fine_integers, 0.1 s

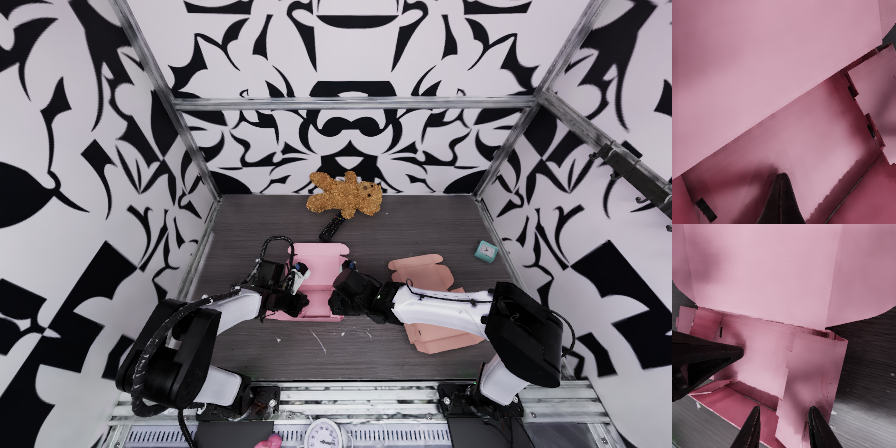R 242 57 61, 34 45 -83, 14 -89 -43, 35. L 260 154 16, 23 -56 -80, -53 -76 38, 0. Camera -48 65 802, 62 -1 -78, -1 -100 0
24206,5730,6110,-26316,-800,-5032,3481,25987,15398,1617,24952,-6342,5163,0

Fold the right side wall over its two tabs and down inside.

24461,5563,4329,-27717,-675,-5158,3302,24823,15787,752,25251,-6240,4418,0
